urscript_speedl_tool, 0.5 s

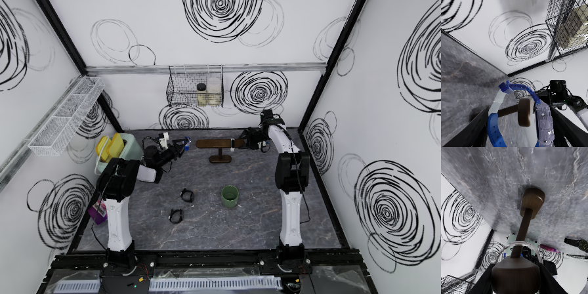R 98 734 648, -71 67 21, 2 31 -95, 47. L -182 734 646, 73 -4 68, 21 -93 -28, 64. Camera 882, 0 76 65, 100 0 0

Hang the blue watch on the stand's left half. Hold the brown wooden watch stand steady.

speedl(in_tool([0.000, 0.000, 0.000, 0.00, 0.00, 0.00]), a=5) # right
rq_move(146) # right
speedl(in_tool([-0.004, 0.001, 0.004, 0.00, 0.00, -0.01]), a=5) # left
rq_move(81) # left
